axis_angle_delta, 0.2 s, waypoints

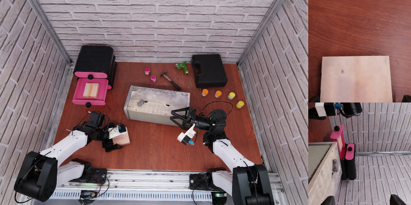R 247 -104 227, 21 98 -1, 2 0 100, 58. L 186 168 27, 15 -56 -82, -95 -30 3, 86. Camera -94 -28 961, 48 2 -88, 6 -100 1

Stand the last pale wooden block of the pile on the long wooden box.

right position: 0.0 0.0 0.0; rotation: -0.08 -1.00 0.01 0.1; gripper: 5.9
left position: 0.6 -0.3 -0.6; rotation: 0.60 -0.64 0.49 1.8; gripper: 8.8
